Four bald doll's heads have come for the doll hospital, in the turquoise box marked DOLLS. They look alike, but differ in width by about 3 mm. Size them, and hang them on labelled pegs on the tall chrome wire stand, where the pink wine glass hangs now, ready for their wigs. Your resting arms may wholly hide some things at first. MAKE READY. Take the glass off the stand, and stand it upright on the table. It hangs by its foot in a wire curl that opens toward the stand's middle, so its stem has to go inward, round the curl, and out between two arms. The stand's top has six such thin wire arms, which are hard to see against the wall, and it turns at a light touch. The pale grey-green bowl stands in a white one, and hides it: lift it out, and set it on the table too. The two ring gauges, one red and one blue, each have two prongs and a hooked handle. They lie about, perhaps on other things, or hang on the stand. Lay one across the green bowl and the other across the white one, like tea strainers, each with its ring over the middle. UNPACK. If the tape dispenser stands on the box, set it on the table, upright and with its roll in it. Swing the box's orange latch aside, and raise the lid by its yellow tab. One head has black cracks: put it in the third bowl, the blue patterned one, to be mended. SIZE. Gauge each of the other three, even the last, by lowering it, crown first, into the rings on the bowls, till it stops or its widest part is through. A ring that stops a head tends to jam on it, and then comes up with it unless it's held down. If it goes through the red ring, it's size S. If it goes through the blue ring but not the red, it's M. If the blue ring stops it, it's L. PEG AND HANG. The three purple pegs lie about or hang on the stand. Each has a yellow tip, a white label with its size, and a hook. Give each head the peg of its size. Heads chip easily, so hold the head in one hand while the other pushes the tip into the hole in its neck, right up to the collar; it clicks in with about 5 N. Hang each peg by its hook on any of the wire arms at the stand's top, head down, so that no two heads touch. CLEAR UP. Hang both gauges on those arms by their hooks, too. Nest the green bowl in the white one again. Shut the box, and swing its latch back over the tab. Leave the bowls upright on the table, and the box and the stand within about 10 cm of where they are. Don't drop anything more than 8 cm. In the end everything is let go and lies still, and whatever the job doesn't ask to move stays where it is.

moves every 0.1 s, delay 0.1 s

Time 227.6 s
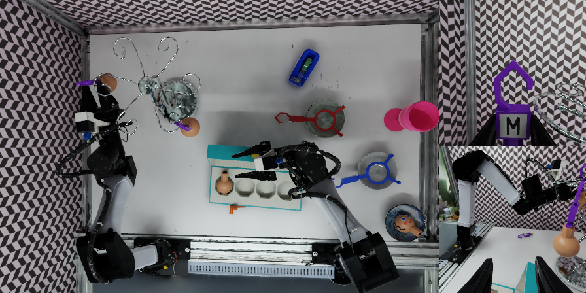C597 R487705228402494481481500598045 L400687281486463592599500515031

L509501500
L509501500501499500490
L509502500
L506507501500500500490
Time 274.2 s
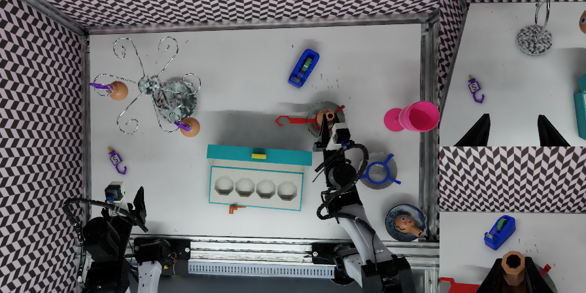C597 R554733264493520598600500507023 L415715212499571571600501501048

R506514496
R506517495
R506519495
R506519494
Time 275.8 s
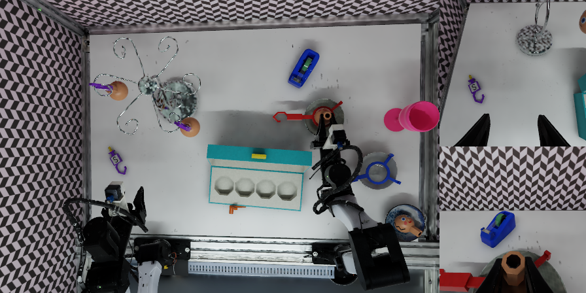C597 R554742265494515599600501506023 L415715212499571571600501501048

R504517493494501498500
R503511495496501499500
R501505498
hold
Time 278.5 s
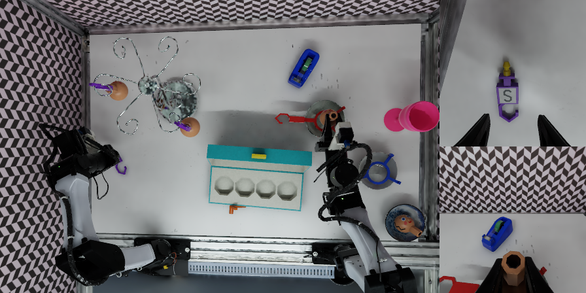C597 R555728264496521598600500504023 L381755231499600504586499551048

R499489502 L501501491495498498500
R499487502 L502501491495498498500
R499485503 L502501492495498499500
R498484503503499500500 L502501492495499499500
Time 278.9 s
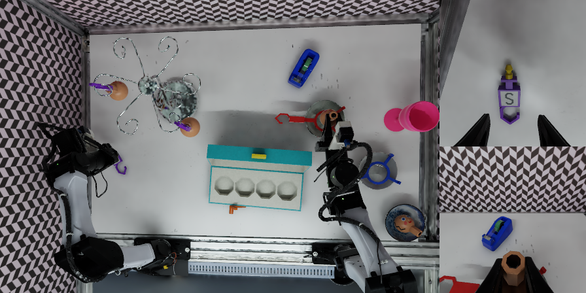C597 R555729264496524597600500504023 L381754230499600503586499552048

R498485503504499500500 L501502494496499499500
R499488502503499500500 L501502495497499499500
R499494501 L500502497
R500497500
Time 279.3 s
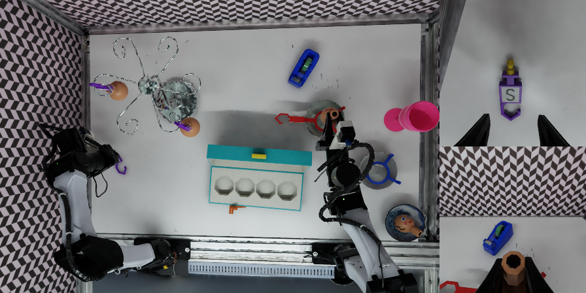C597 R555726265496521598600500504023 L381755229500600500585500553048

R500499500
hold
hold
hold
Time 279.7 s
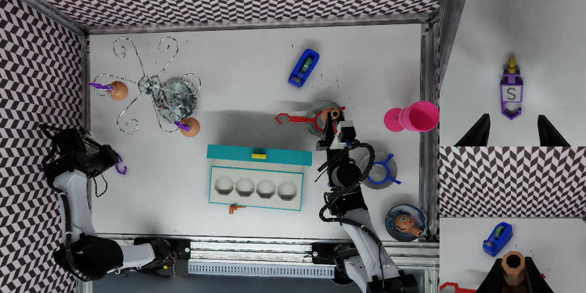C597 R555725265496521598600500504023 L381755228500600499585500553048

L496510504503501502500
L493520508505502504500
L494530505504502503500
L497535500
L500530496499502500500
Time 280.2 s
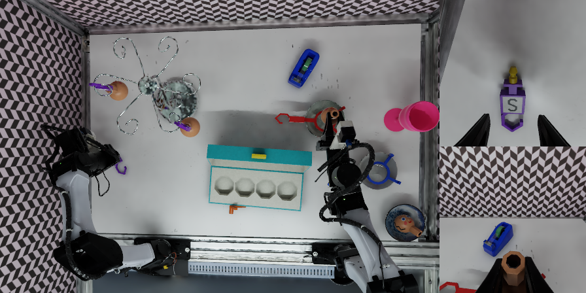C597 R555725265496521598600500505023 L380760229499600502585500553048

L502524494498501499500
L502514496
L502509497
L502506497
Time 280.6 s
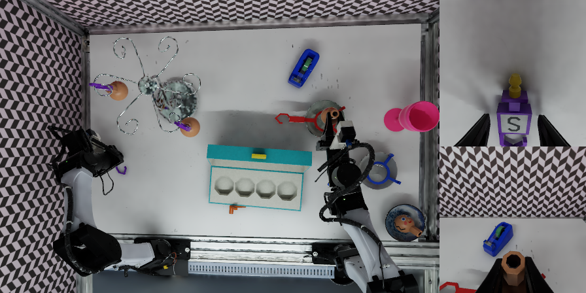C597 R555725265496521598600500505023 L380766228499600500585501553048

L501505497
L502505497
L502505497
L502504497
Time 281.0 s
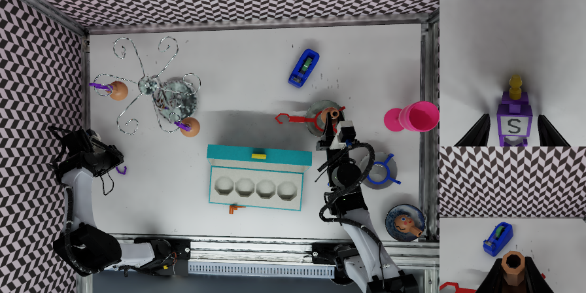C597 R555725265496521598600500505023 L380767227499600500585501553048

L501502499
hold
hold
L500500500500501500460
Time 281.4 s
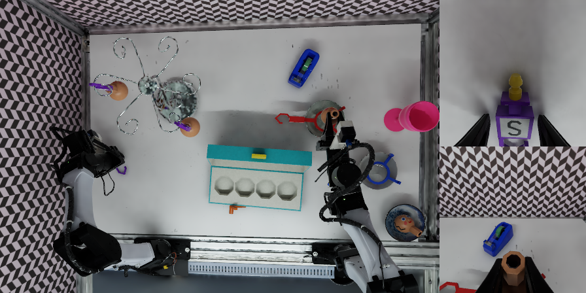C597 R555725265496521598600500505023 L381767227499600500585501553048

L501500500500501500460
L501500500500500500469
L501500500500500500470
L500500500500500500470
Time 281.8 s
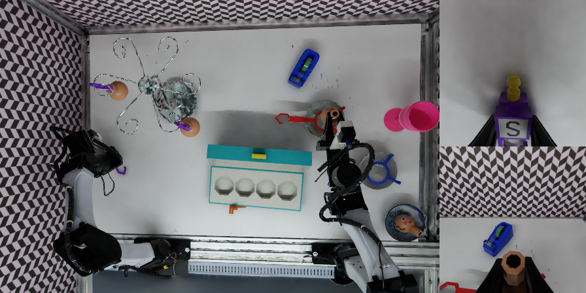C597 R555725265496521598600500505023 L381768227499600500585501552031

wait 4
L503488495498497499490
L505476491496494498490
L511470495498483499490
L514466504501473501490
L525471511504460502490
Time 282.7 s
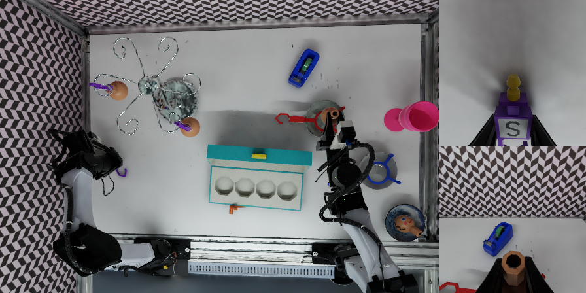C597 R555725265496521598600500505023 L382765225501600496581501559031

L535478515505451502490
L542484514504446502490
L545488511503443501490
L544491511503444500490
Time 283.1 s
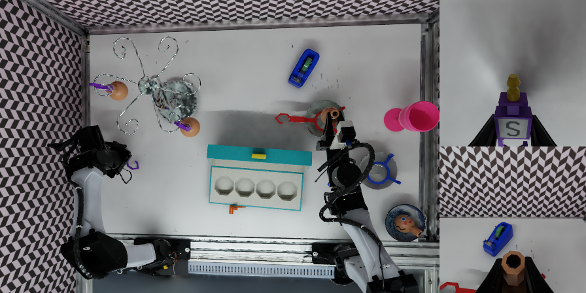C597 R555725265496521598600500505023 L393761229500600498552502586031

L542491512505446500490
L535498513506456500490
L530505513506465500490
L519510506503479500490
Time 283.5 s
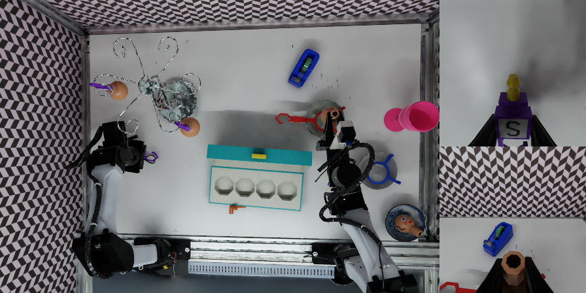C597 R555725265496521598600500505023 L407762233500600499511501599031

L511513499500490499490
L504510497499496499490
L503506498
L502503500
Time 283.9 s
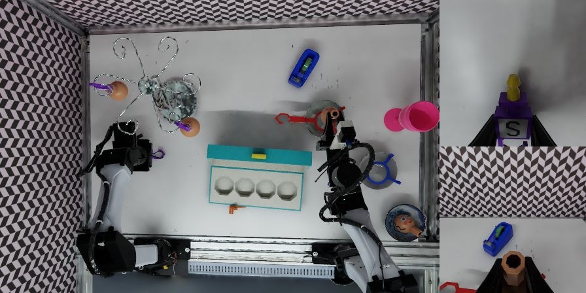C597 R555725265496521598600500505023 L410765233500600500500500600031

L502501500
L502501499
L502501499
L502501499
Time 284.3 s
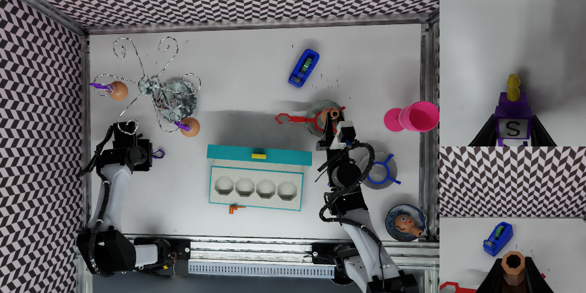C597 R555725265496521598600500505023 L410766233500600501500499600031

hold
hold
hold
hold
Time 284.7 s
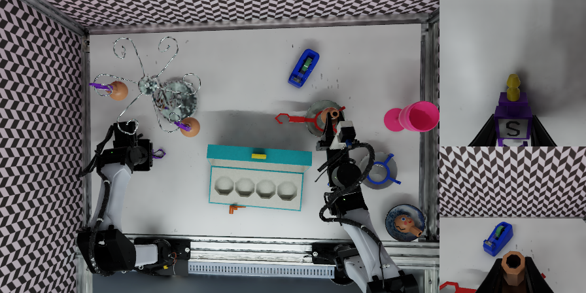C597 R555725265496521598600500505023 L411766233500600500499500600031

L500501500
L500503501501500501490
L500502496499500500522
L500501492497500500522
L501488490496503500519
L502475488495505499500
L501466494498516499500
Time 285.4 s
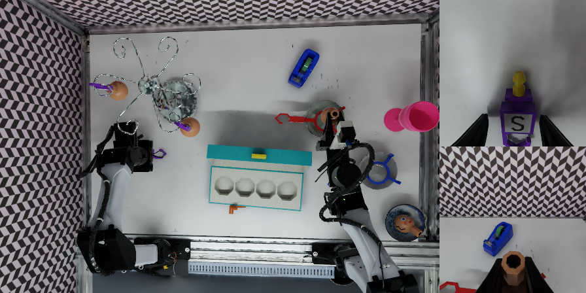C597 R555725265496521598600500505023 L411766231501600497499503600051

L500460503503526498500
L500468506505540497500
L500478506506550497500
L500487504506556497500
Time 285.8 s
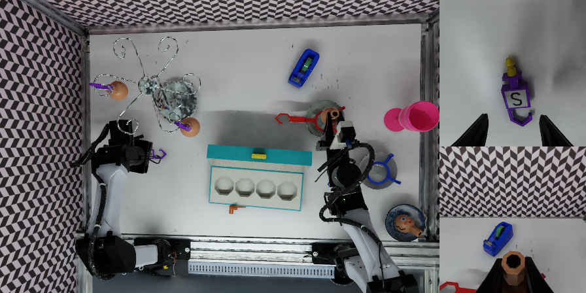C597 R555725265496521598600500505023 L411759232502600496523503597051

L498489502506557497500
L497489502506558497500
L497489502506558497500
L497489503507558497500
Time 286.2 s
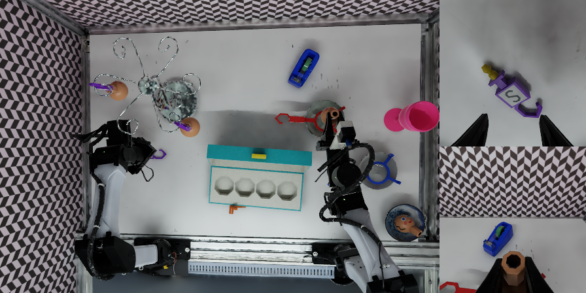C597 R555725265496521598600500505023 L411758232505600496569500573051

L497489504508558496500
L497489505508557496500
L497489506509557496500
L498489506509558496500
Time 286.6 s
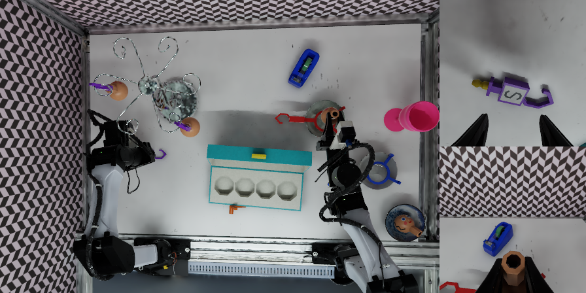C597 R555725265496521598600500505023 L411758231507600495596494528051

L498490506510558496500
L498490506510558496500
L499490506510558496500
L499490506511558496500
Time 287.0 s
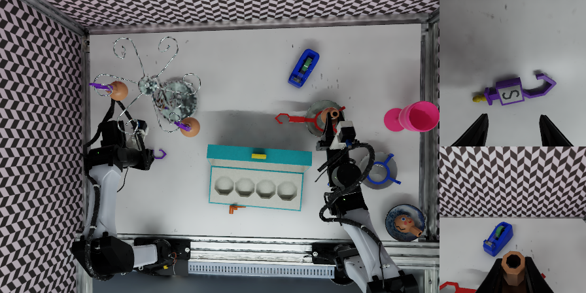C597 R555725265496521598600500505023 L410757231509599495596490475051

L499491507511557495500
L499491506511557495500
L499491506511557495500
L500492506512557495500
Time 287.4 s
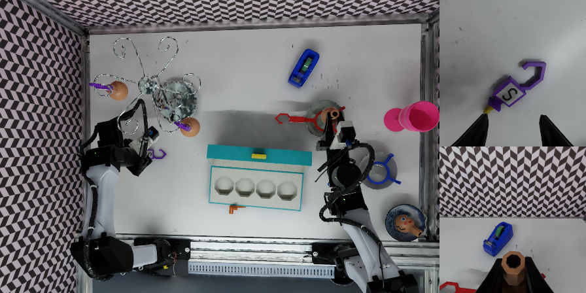C597 R555725265496521598600500505023 L409757232511599496569489429051

L500493505512556495500
L500494505511552495500
L500494505511548495500
L500494506508534496500
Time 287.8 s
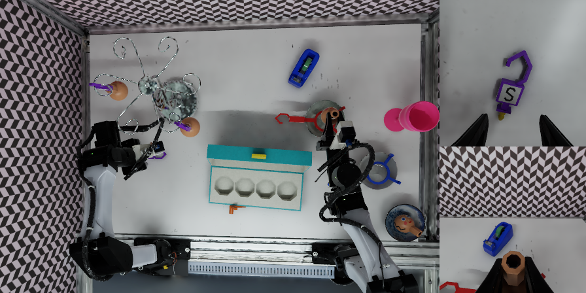C597 R555725265496521598600500505023 L409756232513599497526494404051

L499494505506522497500
L500495505505512497500
L501496504503507497500
L502496503503504497500
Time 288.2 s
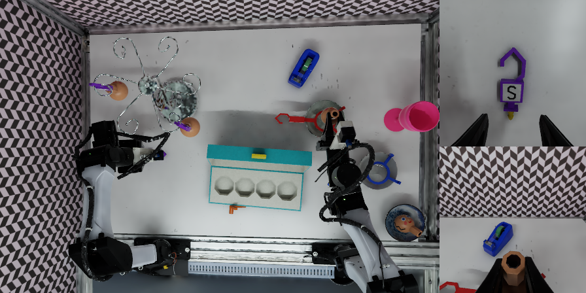C597 R555725265496521598600500505023 L408755232514599498504497400051

L502497503502503497500
L502497503502502498500
L501497503502501498500
L501497502
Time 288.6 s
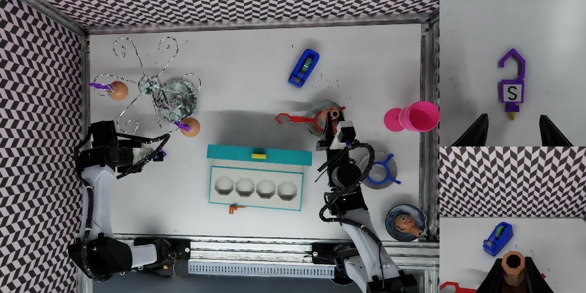C597 R555725265496521598600500505023 L409755233515599499501498400051

L500498502
L500498501
hold
hold
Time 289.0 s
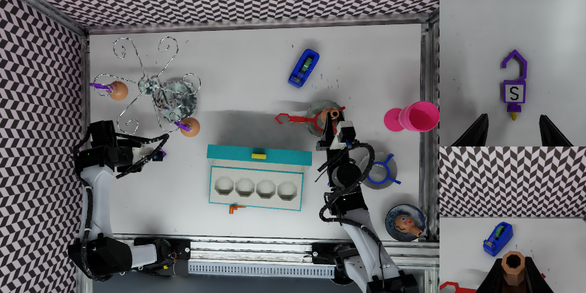C597 R555725265496521598600500505023 L409755233517599500501500400051

hold
L501510505502500500500
L501521510504500500500
L503530509503500500500
L504537504
L506533498498500499500
L506527494497500499500
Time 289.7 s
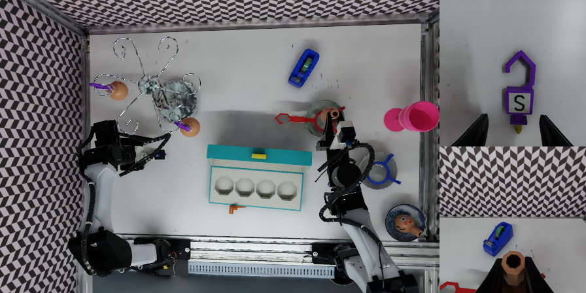C597 R555725265496521598600500505023 L409763234517599501501501400051

L505517496
L505512497
L504508498
L505508498
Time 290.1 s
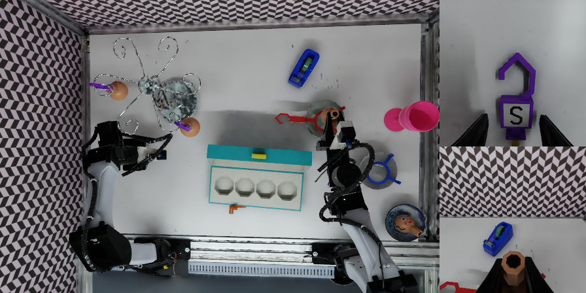C597 R555725265496521598600500505023 L409765234517598500501500400051

L505508497
L505508497
L504507497
L502504498
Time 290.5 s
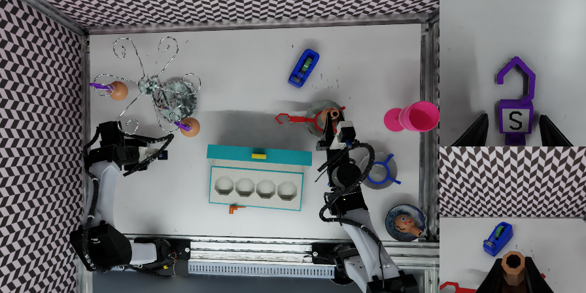C597 R555725265496521598600500505023 L410766233518598499501499400051

hold
hold
L500500500500500500460
L500500500500500500460
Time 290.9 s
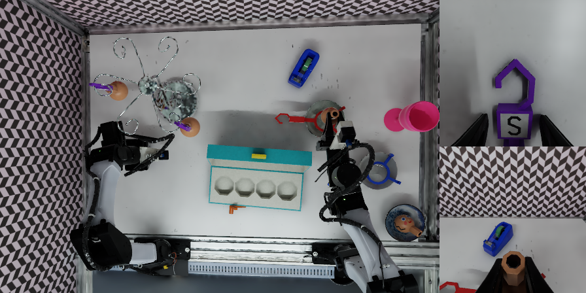C597 R555725265496521598600500505023 L410767233518598499501499400042

L500500499500500500466
L500500499500500500470
L500500500500500500470
L500500500500500500470
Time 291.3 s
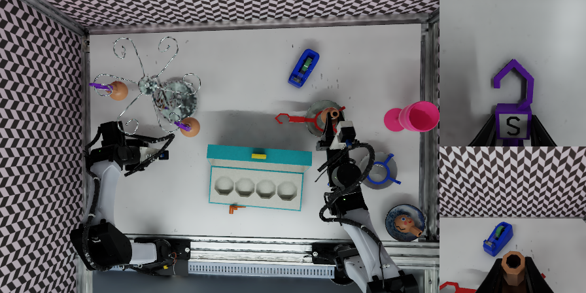C597 R555725265496521598600500505023 L410767233518598499501499400031

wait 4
R482503495496490501500 L506484495498499496490
R465506491492480502500 L512468490496498493490
R446502484490468504500 L523443492503493483490
R434493480489461506500 L530422499512488476490
R424483477490457507500 L536405502521483469490
